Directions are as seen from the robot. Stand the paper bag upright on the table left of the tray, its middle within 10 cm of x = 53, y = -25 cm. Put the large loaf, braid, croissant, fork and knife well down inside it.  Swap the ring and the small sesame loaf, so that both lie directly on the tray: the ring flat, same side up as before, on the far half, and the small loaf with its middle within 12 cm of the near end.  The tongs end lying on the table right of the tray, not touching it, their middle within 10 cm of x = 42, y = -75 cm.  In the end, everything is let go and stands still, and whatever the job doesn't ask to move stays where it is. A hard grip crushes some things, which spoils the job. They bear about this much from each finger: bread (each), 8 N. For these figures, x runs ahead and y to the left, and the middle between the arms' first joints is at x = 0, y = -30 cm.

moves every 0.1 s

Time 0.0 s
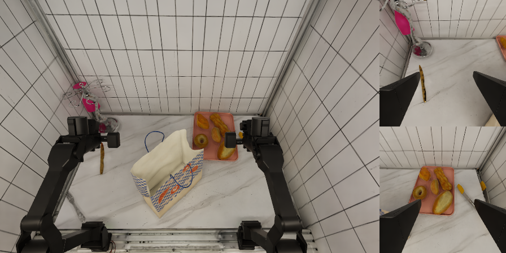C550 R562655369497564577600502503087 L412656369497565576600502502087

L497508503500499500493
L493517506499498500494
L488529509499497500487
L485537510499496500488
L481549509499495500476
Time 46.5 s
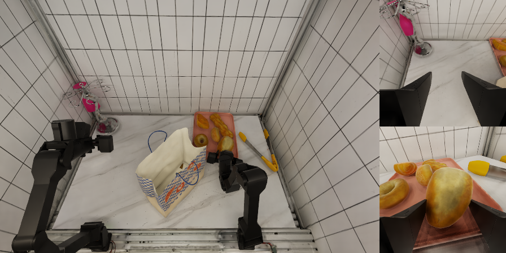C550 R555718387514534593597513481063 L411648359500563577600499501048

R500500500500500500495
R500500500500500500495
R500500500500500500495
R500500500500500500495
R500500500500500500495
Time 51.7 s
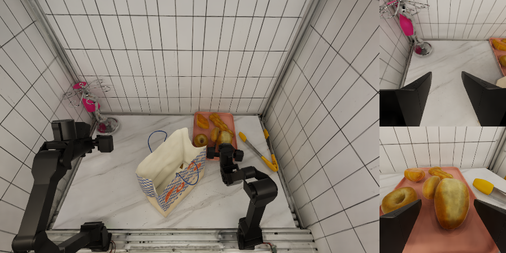C550 R553707392508534594599502490086 L411648359500563577600499501048

R503499514500497498500
R501499505
hold
hold
hold
R502505500
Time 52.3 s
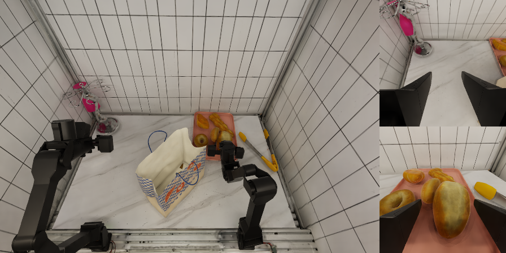C550 R554707395507534594600502492086 L411648359500563577600499501048

R503509501
R504512501
R505513501
R504514503
R502513505
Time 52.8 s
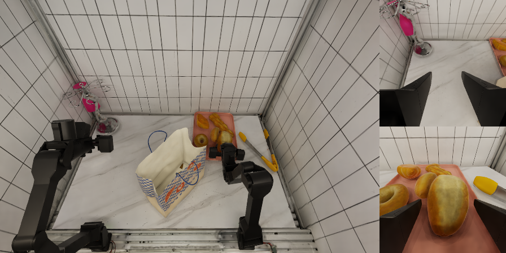C550 R556713396507534594600502492086 L411648359500563577600499501048

R500513506
R500512506
R501510505
R500507505
R500503503
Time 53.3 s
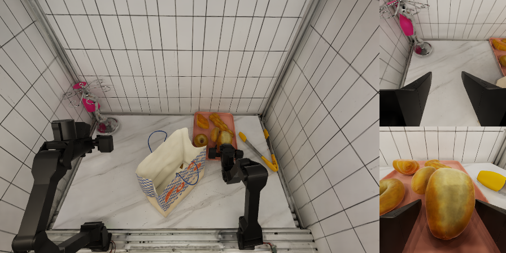C550 R556718398507534594600502492086 L411648359500563577600499501048

hold
hold
hold
R500500500501500499495
R500500500500500499495
R501501500500500500495
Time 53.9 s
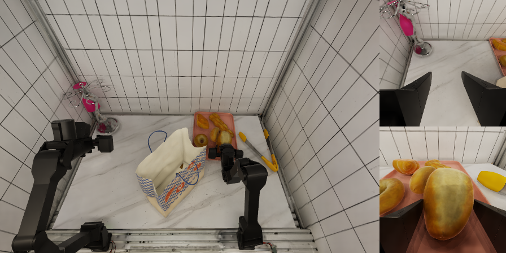C550 R556718398507534594600501492079 L411648359500563577600499501048

R500500500500500500495
R500500500500500500495
R500500500500500500495
R500500500500500500495
R500499500500500500495
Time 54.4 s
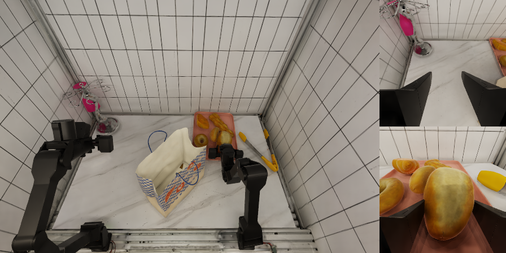C550 R556719398507534594600501492070 L411648359500563577600499501048

hold
hold
hold
R500500500500500500495
R500501500500500500495
R500500500500500500495
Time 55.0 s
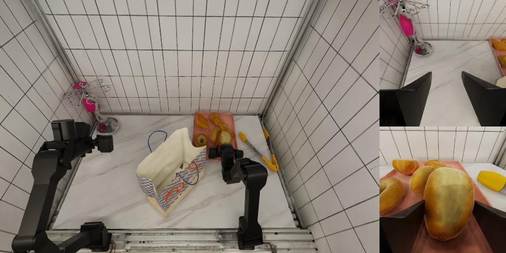C550 R556718398507534594600501492069 L411648359500563577600499501048

R500500500500500500495
R500500500500500500495
R500500500500500500508
hold
hold
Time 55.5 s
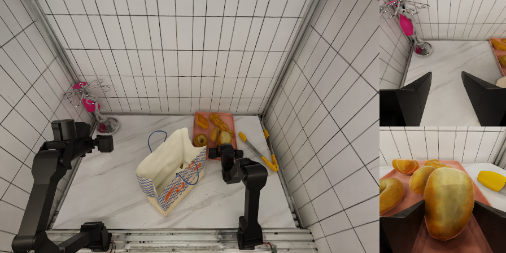C550 R556718398507534594600501492068 L411648359500563577600499501048

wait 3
R500492500
R500483500
R505470502501502501500
R511463505501503503500
R505458511500500506500
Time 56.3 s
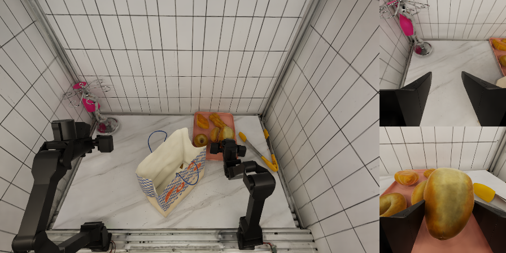C550 R558706400509534594599503490068 L411648359500563577600499501048

R496457515499497509500
R478456518497492511500
R467456518495489511500
R458454515495487511500
R453453511496486511500
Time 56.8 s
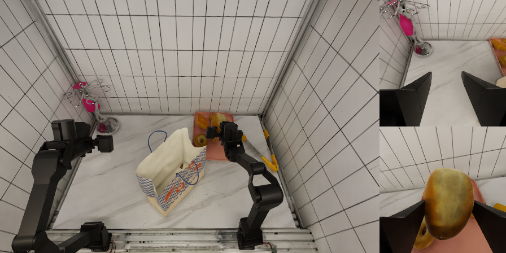C550 R544685408487540591598521504068 L411648359500563577600499501048

R453450506497486509500
R454448502498486508500
R455449496499486506500
R456450492500486505500
R455452486500486503500
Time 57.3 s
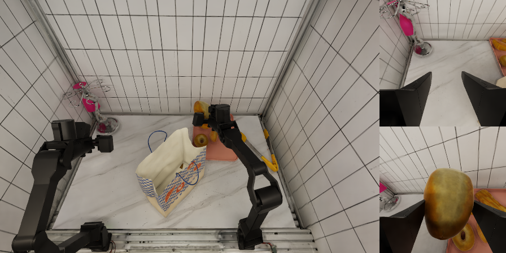C550 R521660407461540583591533526068 L411648359500563577600499501048

R454455482500485502500
R453457475500484501500
R453459471501483499500
R454461466502483498500
R457461464503484497500
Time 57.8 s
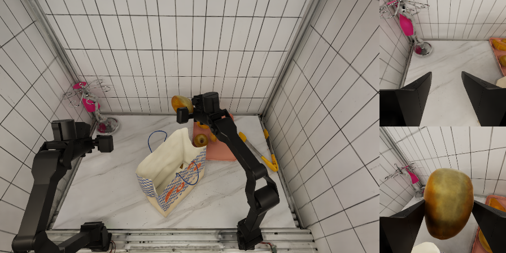C550 R498639394440539570580533551068 L411648359500563577600499501048

R462462460504484497500
R465461456505484497500
R470462451506484497500
R474462448506485497500
R479466444505485497500
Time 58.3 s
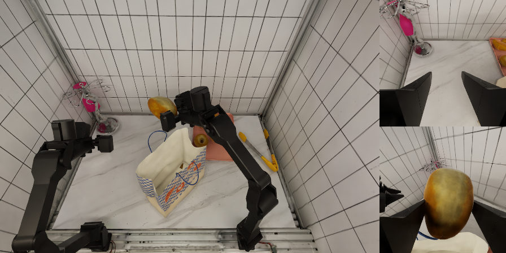C550 R482621371425538554564523573068 L411648359500563577600499501048

R484469442504486497500
R490479437501486495500
R495486434499487493500
R503505437493490488500
R509520441488494485500
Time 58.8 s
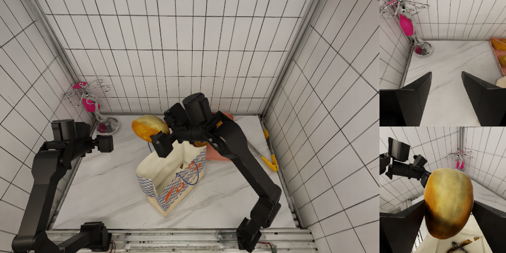C550 R479615339421550535549519585068 L411648359500563577600499501048

R513536462486502481500
R515541480487507480500
R514535496491510483500
R510527503494509487500
R505513504497506494500
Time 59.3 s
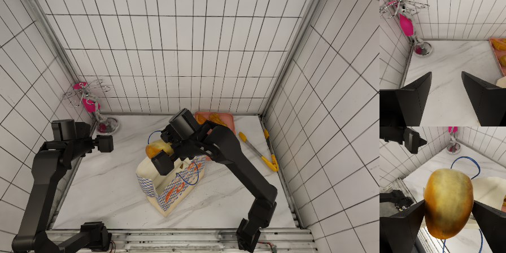C550 R485630332442575532564517575068 L411648359500563577600499501048

R502504502
R500500500
hold
hold
hold
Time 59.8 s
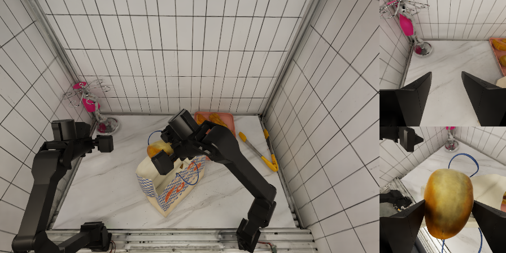C550 R486631332443575533565517574068 L411648359500563577600499501048

hold
R502508503500500496500
R504517506499501492500
R506526510498501489500
R507530512498502488500
R507530513498502487500
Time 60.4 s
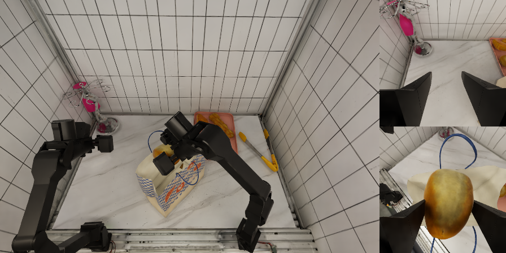C550 R488641336455584532568509573068 L411648359500563577600499501048

R506530513498502487500
R506530513499502488500
R506530513499503488500
R505530512498502488500
R504530511498502488500
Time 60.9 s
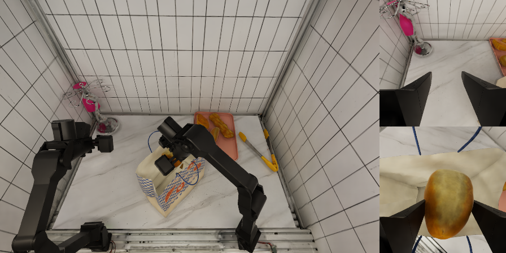C550 R491656342475592531571496570068 L411648359500563577600499501048

R502532509498501489500
R500532506498501490500
R497532503497500490500
R496532501497501490500
R497532501498502491500
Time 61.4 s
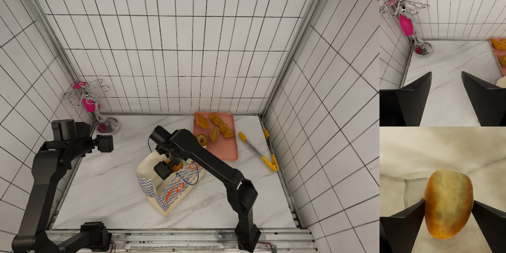C550 R490671344492596527570486570068 L411648359500563577600499501048

R498532501498503491500
R499532502499503492500
R500533503500503493500
R501532504501503495500
R502531504501503496500
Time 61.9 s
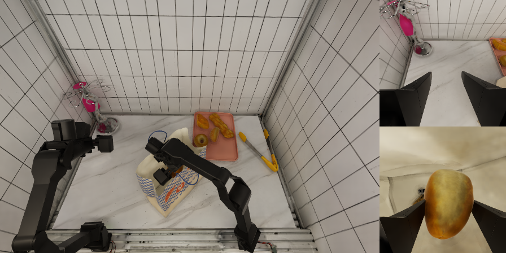C550 R490687345504596527572478566068 L411648359500563577600499501048

R504526504501503498500
R504520505
R503510503
R502503501
hold
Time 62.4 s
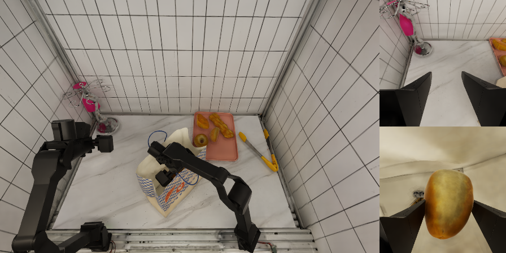C550 R492694346506596528573477564068 L411648359500563577600499501048

hold
hold
hold
R500500500500500499518
R500500500500500499518
R500500500500500500510
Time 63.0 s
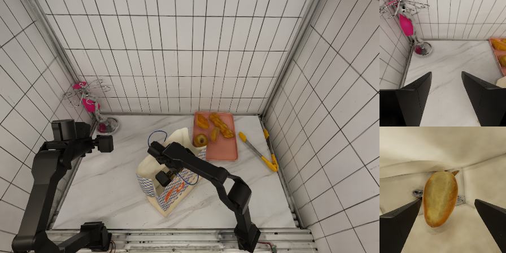C550 R492694346507596528573476564087 L411648359500563577600499501048

hold
hold
hold
R496491500501499503500
R491483500502498506500
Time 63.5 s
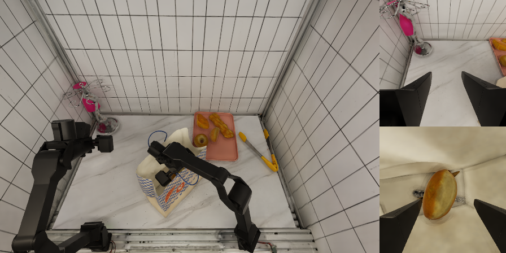C550 R491692346504596528573478564086 L411648359500563577600499501048

R487472499503497510500
R486466498503497512500
R486461497504497514500
R486458497504497516500
R486458497505498518500
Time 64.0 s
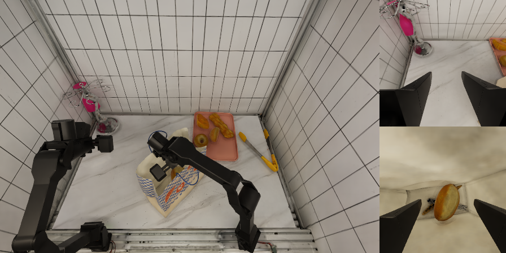C550 R484674345481592534574491567086 L411648359500563577600499501048

R486458497505498518500
R487454497506498520500
R489449495506498521500
R494452497507498518500
R497458500506499515500
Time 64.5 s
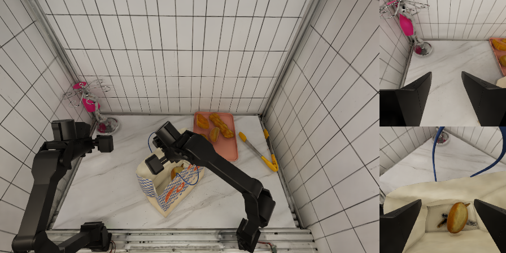C550 R478651344452577541572508569086 L411648359500563577600499501048

R502459508508500513500
R505457515509500513500
R507450525514500514500
R508445533517500515500
R508450545518502514500
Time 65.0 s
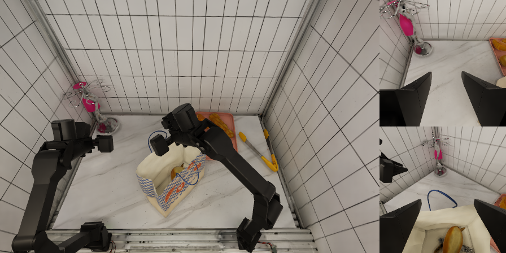C550 R481628356436553556570510571086 L411648359500563577600499501048

R508459555518505511500
R507482563514507506500
R508499567510509503500
R510518566505509501500
R512527564502509500500
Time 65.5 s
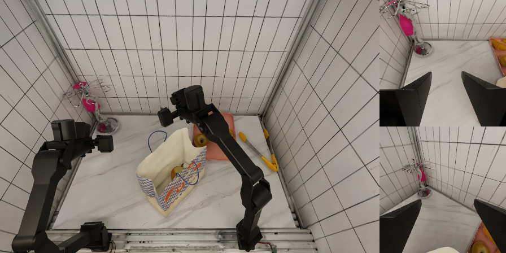C550 R486625388441536572578503562086 L411648359500563577600499501048

R512535558500509499500
R513540555499509498500
R515546551497508498500
R517549548496507498500
R519551543495507498500
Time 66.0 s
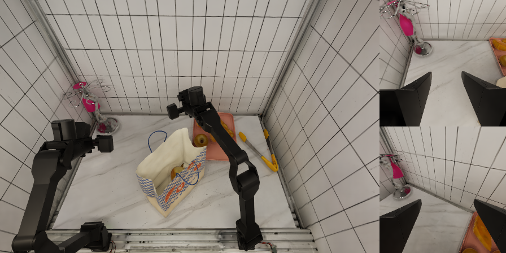C550 R493648414453541578586503550086 L411648359500563577600499501048

R519552538495506498500
R521554533495505497500
R524555530495505496500
R528558526494505495500
R530559524493504494500
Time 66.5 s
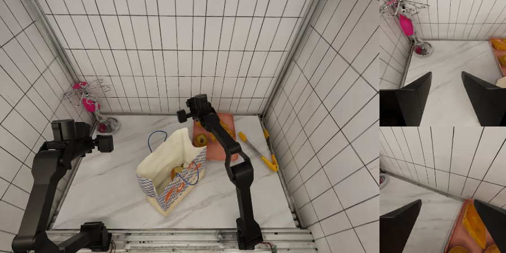C550 R505676429463551578591502542086 L411648359500563577600499501048

R533558520493504494500
R535558518494503494500
R534550515495503494500
R532543513496503494500
R526532509498503496500
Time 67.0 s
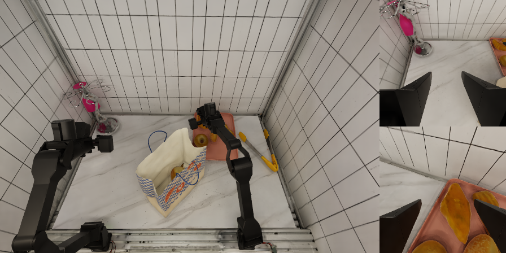C550 R521700436472561574593497537086 L411648359500563577600499501048

R520525508499502498500
R511513504
R504504501
R499499500
hold
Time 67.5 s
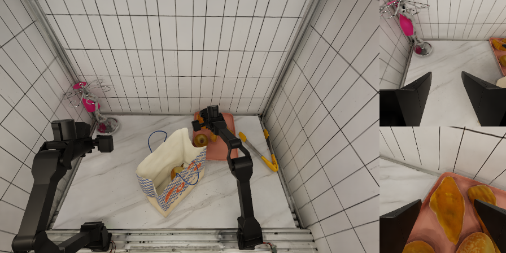C550 R526706438475563574593495535086 L411648359500563577600499501048

hold
hold
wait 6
R501506500
R502512501
R501515502500501500500
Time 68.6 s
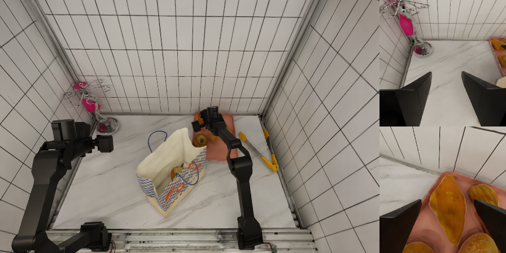C550 R526709438475562574593495535086 L411648359500563577600499501048

R501517503
R500516505
R499516506
R498513505
R497509504
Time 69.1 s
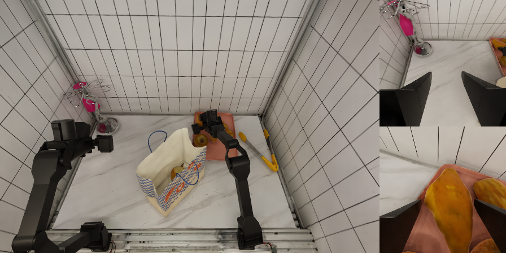C550 R526717440475563574593495535086 L411648359500563577600499501048

R499504503
hold
hold
hold
hold
R499500499499500500495
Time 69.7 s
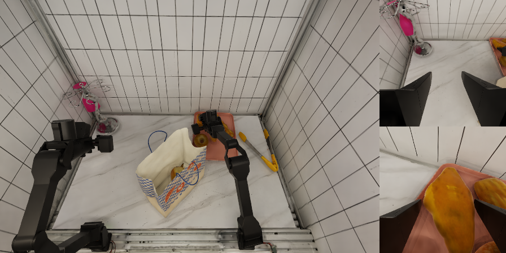C550 R526717441475563574593495535084 L411648359500563577600499501048

R499500500500500500495
R500500500500500500495
R500499500500500500495
R500500500500500500495
R500500500500500500495
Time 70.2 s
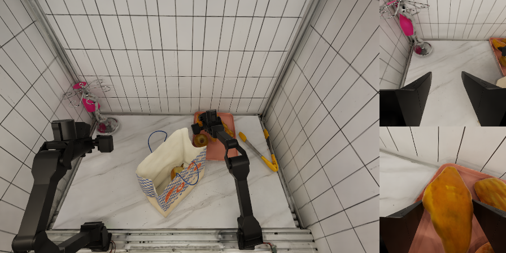C550 R526717441475563574593495535073 L411648359500563577600499501048

R500501500500500500495
R500501500500500500495
R500500500500500500495
R500499500500500500495
R500501500500500500495
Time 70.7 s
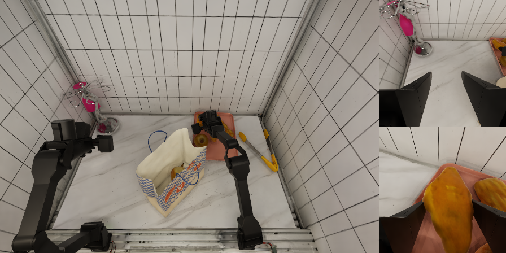C550 R526717441475563574593495535068 L411648359500563577600499501048

R500501500500500500508
hold
hold
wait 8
R500490500
R500480499
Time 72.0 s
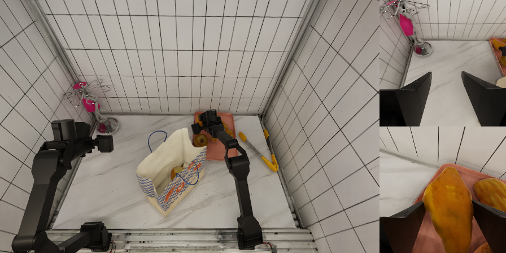C550 R526716440475563574593495535068 L411648359500563577600499501048

R491468496499499503500
R481462493498498506500
R471453487496498510500
R466448483495497512500
R466443479497496512500
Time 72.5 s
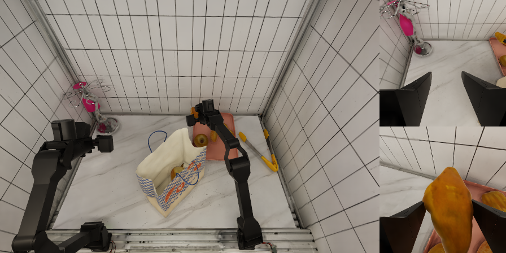C550 R514694435465563570592510537068 L411648359500563577600499501048

R466442476498495510500
R468443472499493508500
R470443469501492506500
R473446464502490503500
R474448461503489500500
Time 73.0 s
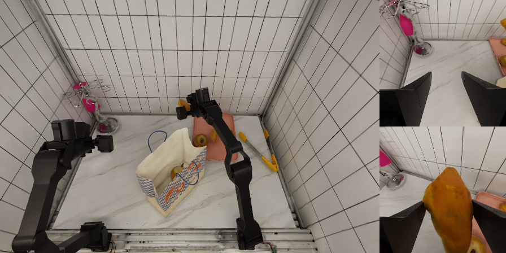C550 R499665421450558564585519549068 L411648359500563577600499501048

R477450456504487498500
R478451453505486497500
R482454449506485496500
R485457447507485495500
R489459444507486494500
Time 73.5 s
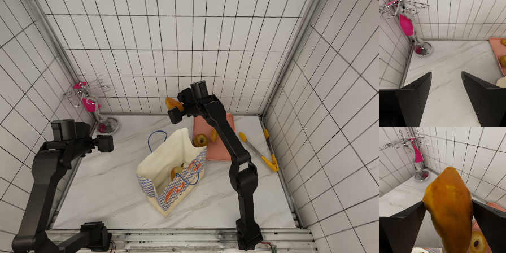C550 R490642396439556556571509570068 L411648359500563577600499501048

R491460443507487495500
R495461442507488496500
R497462441506489497500
R501467438504489498500
R504469437503490498500
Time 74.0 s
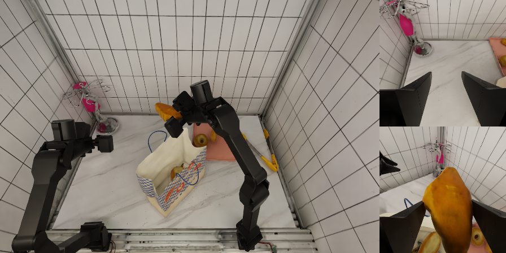C550 R488622366431554548556498583068 L411648359500563577600499501048

R507479435500491498500
R509486433497493498500
R510504434490496495500
R511519438484500492500
R506537464481508489500
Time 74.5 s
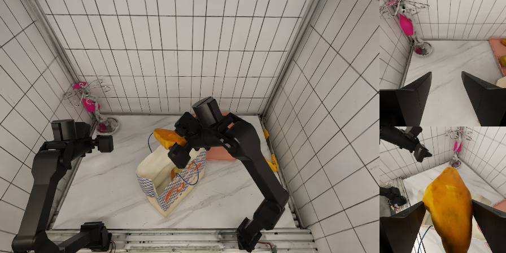C550 R492620337431564535548504587068 L411648359500563577600499501048

R500545487482515487500
R497542502487515488500
R497534506491513490500
R498517504496507495500
R499505502
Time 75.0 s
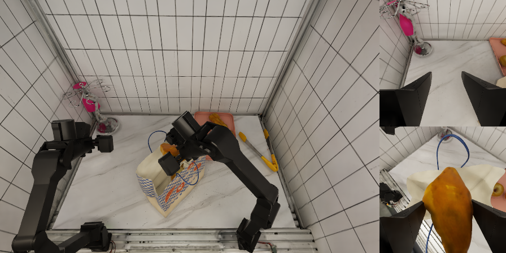C550 R492638334452581533568510573068 L411648359500563577600499501048

hold
hold
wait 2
R502507503500503497500
R505512507500505494500
R506520516501509491500
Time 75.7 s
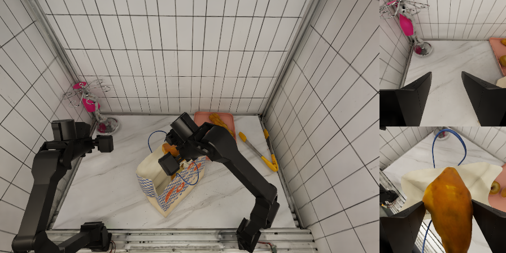C550 R493640336457583536571506570068 L411648359500563577600499501048

R505524522502512490500
R504528523502512488500
R503527521501510488500
R503527516501507488500
R503528513500506487500
